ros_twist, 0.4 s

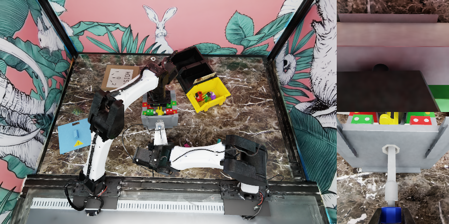R 195 44 74, 76 6 -65, 8 -100 0, 21. L 353 57 74, -2 -1 -100, 6 -100 0, 20. Camera -97 6 875, 47 1 -88, 2 -100 0

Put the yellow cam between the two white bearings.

right_twist: {linear: {x: 0.030, y: 0.003, z: -0.001}, angular: {x: 0.00, y: 0.00, z: 0.00}}
right_gripper: {position: 0.000}
left_twist: {linear: {x: 0.000, y: 0.000, z: 0.000}, angular: {x: 0.00, y: 0.00, z: 0.00}}
left_gripper: {position: 0.000}
